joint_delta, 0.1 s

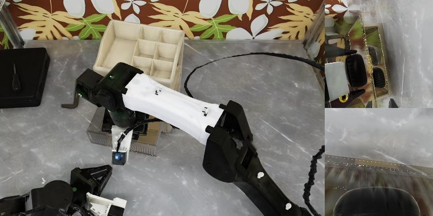R joints 59 137 135 -82 11 -117, 272 96 108, 20 -1 -98, 9 100 1, 69. L joints -69 7 6 -25 -30 76, 149 142 111, 73 -56 -39, -31 23 -92, 16. Camera -125 4 779, 57 0 -82, 0 -100 0

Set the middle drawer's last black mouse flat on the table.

R500504501499506501499 L500500500500500500501
